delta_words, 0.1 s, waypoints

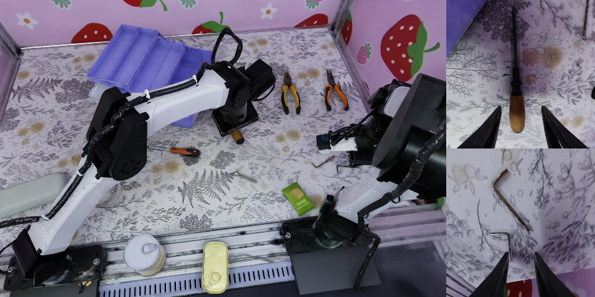R 347 672 363, 1 100 7, 8 -7 99, 39. L 37 660 460, 5 96 28, 90 -17 40, 60. Camera 697, 0 86 50, 100 0 0

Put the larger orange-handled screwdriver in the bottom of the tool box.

R left 2 down 9 near 16 tipnear 4 close 1 L left 7 down 16 away 2 ccw 1 tipleft 2 open 1
